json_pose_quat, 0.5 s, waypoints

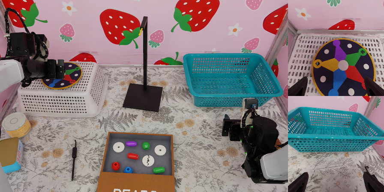R 366 -330 93, 94 -13 -31, -10 -99 11, 95. L 532 352 168, 75 0 -67, 0 -100 0, 94. Camera -119 0 714, 69 1 -73, 1 -100 0
{"right": {"position": [0.366, -0.330, 0.093], "rotation": [0.077, 0.808, -0.009, 0.584], "gripper": 0.095}, "left": {"position": [0.532, 0.352, 0.168], "rotation": [0.000, -0.912, -0.002, -0.409], "gripper": 0.094}}

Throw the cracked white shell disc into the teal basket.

{"right": {"position": [0.366, -0.330, 0.094]}, "left": {"position": [0.569, 0.337, 0.174], "rotation": [-0.007, -0.905, 0.015, -0.424], "gripper": 0.095}}
